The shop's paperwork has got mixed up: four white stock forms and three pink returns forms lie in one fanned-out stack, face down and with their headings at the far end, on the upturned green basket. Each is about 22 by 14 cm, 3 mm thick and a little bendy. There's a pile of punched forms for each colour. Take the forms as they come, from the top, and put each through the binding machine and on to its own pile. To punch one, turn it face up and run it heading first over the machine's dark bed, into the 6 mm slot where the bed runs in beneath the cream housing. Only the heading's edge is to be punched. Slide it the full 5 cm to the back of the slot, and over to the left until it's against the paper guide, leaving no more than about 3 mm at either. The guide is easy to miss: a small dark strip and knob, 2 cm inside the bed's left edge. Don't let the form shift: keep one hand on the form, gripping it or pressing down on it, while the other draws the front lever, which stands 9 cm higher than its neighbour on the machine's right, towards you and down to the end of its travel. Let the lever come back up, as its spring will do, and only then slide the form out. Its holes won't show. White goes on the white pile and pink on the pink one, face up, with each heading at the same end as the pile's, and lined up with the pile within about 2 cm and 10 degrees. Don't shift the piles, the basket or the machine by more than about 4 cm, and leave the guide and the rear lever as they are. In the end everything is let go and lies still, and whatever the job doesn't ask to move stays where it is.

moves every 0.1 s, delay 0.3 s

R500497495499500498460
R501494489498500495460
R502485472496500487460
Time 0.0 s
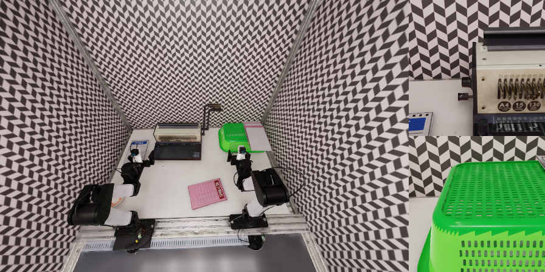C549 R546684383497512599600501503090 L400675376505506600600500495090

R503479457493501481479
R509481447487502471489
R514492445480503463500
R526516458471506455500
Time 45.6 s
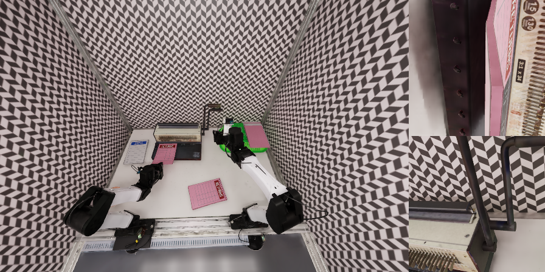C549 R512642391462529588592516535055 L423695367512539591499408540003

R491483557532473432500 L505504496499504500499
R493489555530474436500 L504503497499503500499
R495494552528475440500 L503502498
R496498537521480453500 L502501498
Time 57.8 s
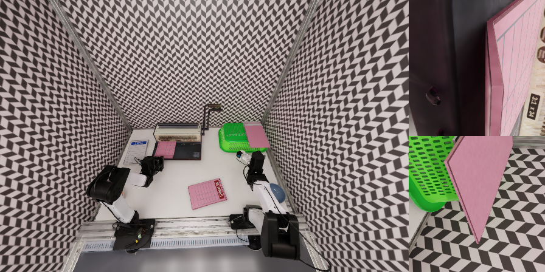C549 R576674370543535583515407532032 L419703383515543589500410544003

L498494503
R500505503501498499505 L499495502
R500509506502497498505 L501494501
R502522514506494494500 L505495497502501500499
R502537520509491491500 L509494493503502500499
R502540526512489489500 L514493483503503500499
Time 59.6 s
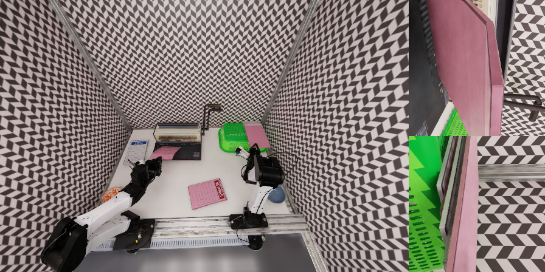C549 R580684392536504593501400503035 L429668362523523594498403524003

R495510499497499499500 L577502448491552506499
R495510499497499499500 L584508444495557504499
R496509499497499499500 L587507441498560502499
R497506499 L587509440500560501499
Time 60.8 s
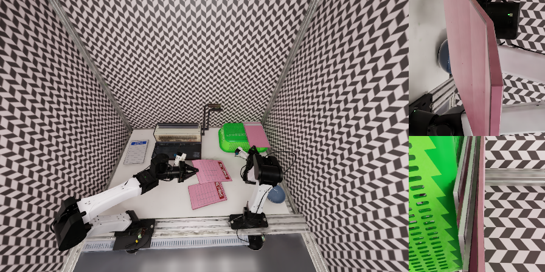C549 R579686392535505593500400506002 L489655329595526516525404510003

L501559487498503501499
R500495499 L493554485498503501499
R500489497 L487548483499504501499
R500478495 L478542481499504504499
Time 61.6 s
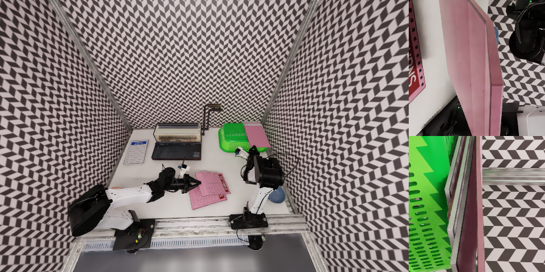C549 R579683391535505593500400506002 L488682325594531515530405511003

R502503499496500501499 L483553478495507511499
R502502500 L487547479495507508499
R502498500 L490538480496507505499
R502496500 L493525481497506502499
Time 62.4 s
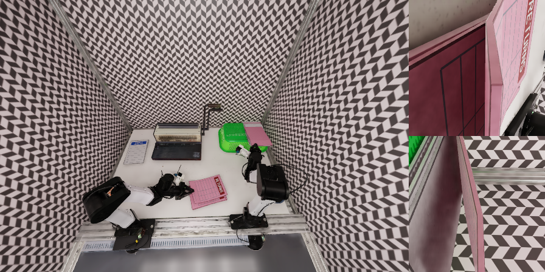C549 R578677390535507594500400507002 L478706323587547514545412515003

R501497500 L495510481495505502499
R501498501 L494511480495505502499
R501498501 L494512480495505502499
R501498501 L495510482495505502499
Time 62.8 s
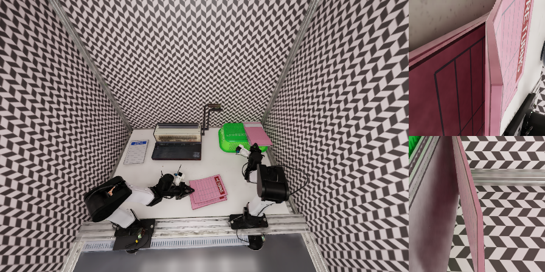C549 R578676390534506594500400506002 L478705323588545514544411513003

R501498501 L498505488497504501499
R501498501 L500502493498502501499
R501498501 L499503495
L499503496
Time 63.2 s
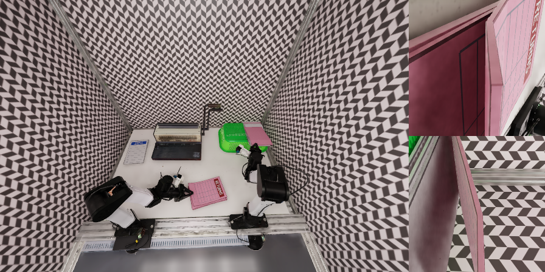C549 R578676389534506594500400506002 L477707320588546511545412514003

L499502498
L500500499
hold
hold
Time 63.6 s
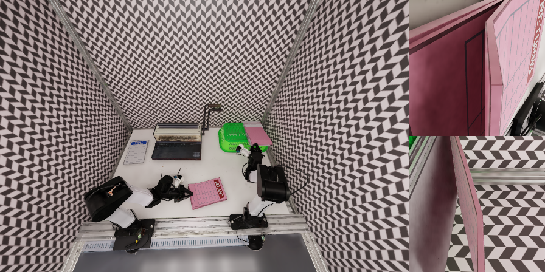C549 R578675390534505594500400506002 L476708319588547509546412515003

hold
L501498501
hold
hold
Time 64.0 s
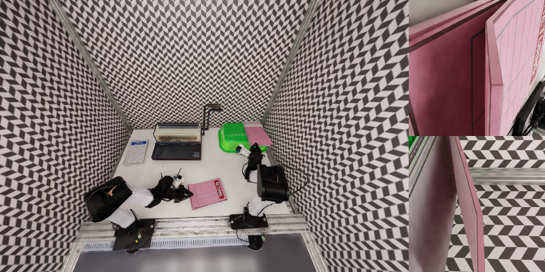C549 R578675390534505594500400506002 L476708319587548509546413515003

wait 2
R497496498500499501499 L500499502500500500521
R494491496501499503499 L501498502500500500521
R486478490503498508499 L501497502500500501515
R479469485504497513499 L502495502500500501500
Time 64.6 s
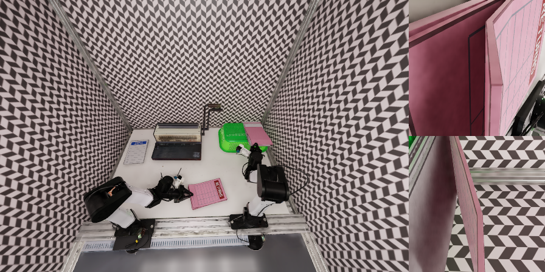C549 R578675390534506594500400506002 L476708318587548509546413515005

R469464479504496521499 L501493502499500508500
R464468476503495527499 L499493501497500516500
R461484477500495536499 L492490498495500523508
R461497480499495543499 L482494493492499530508
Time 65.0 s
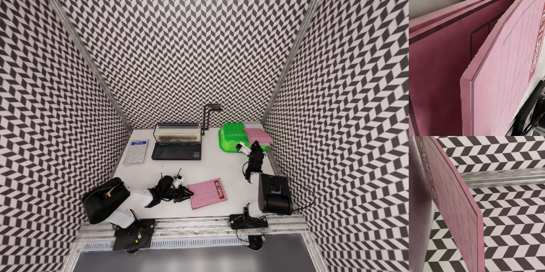C549 R574664387532500595508400498002 L476708318587549508548414516022

R459511482497494550499 L470491489492496526505
R458516482498494554499 L463486488493494519500
R458515482499495557499 L460473498499485507500
R457509481501495558499 L464460510504478498500
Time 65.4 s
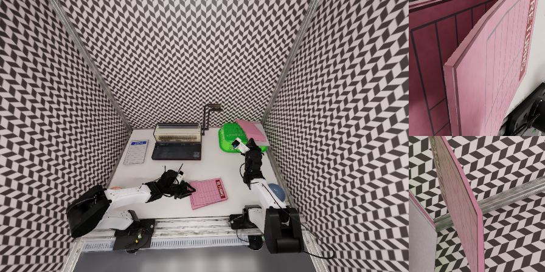C549 R558651378520501598547412491002 L478697319578562507561422517029

R456508482500497559499 L468453529509466493500
R454507482499499559499 L469455541510456492500
R451509484496500559499 L470459549510450492500
R450509485493502559499 L470457554510446491500
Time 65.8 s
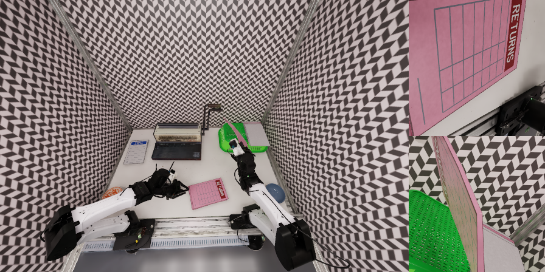C549 R544652373508507599583444497002 L469684318577561519557421521030

R450510487491503559499 L469448558513444488500
R449512487490503559499 L468437561517441485500
R448513487490503558499 L467438558518444485500
R446513487489503558499 L467442553517447486500
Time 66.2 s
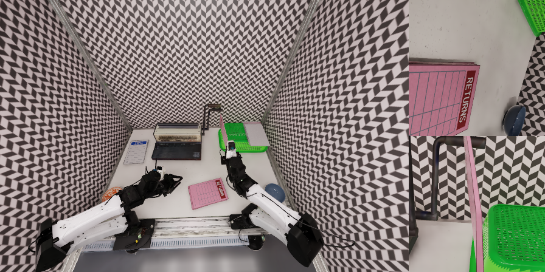C549 R524653367494512599600499506002 L462672329565551556540414533030

R443510489488504558499 L471456541513458489500
R439506491487505559499 L475465529511467491500
R435505493484506559499 L481476516508479493500
R432506493482506559499 L487482510506487495500
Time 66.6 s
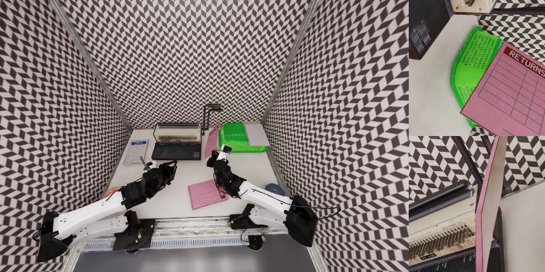C549 R501658362481519596581558504002 L455655346531533589512406531030

R436508494481505554499 L493489506504492497500
R442512494482505548499 L496491505503494498500
R458512495485504536499 L497493504502495499500
R469511495489503527499 L498493504502496499500
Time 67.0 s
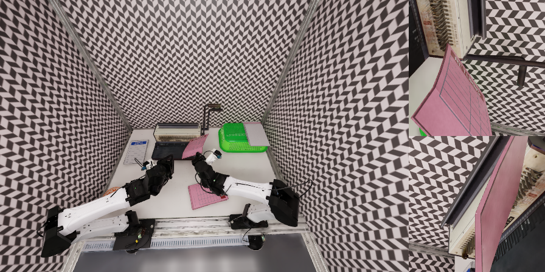C549 R478658359471521593536593490002 L451651349519527594503404527030

R483508497493502516499 L499495503502497499500
R490506497496501508499 L500497502
R494506498498500503499
R494506497
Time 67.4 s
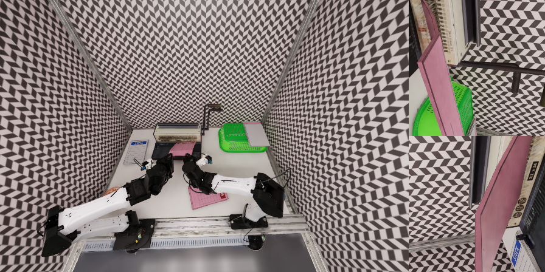C549 R468660359467523592506597478002 L450649350516526595502403526030

R494507497
R494507497
R495506498
R497504499
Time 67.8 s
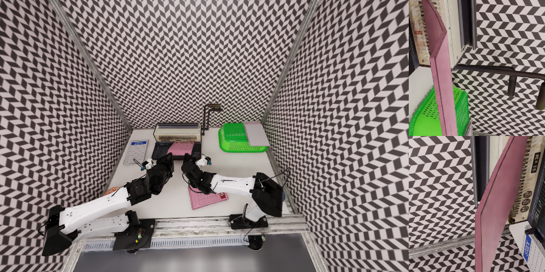C549 R467660359467523591499597475002 L450649351515524596501403524030

hold
hold
hold
hold
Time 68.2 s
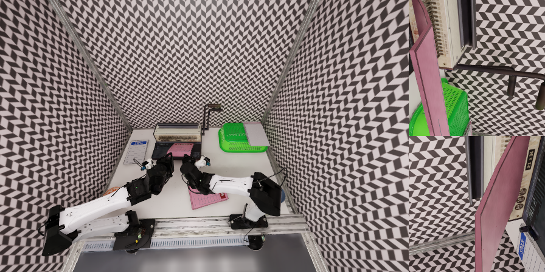C549 R466662358466524591500597475002 L450649351515524596501403524030

hold
hold
hold
hold
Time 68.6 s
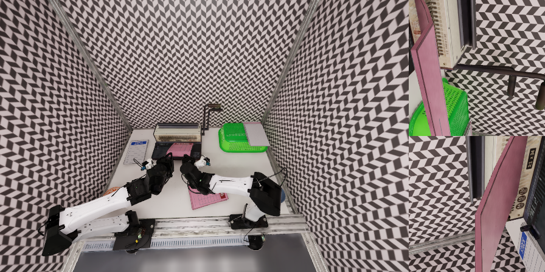C549 R465662358466524591500597475002 L450649351515524596501403524030

hold
hold
L500504500499501500506
L501507500500501500506
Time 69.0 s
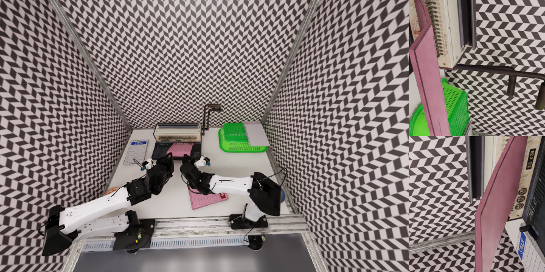C549 R465662358466524591501597475002 L450649351515524596501403524030

L502517502
L503527504
L505534511
L507533517
L508522524
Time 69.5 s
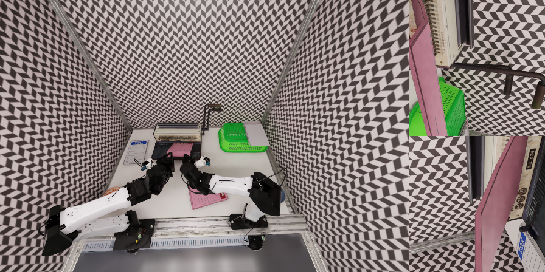C549 R465662358466524591501597475002 L451650351515523596499403524035

L507515527
L507508523
L506503519
L505497512
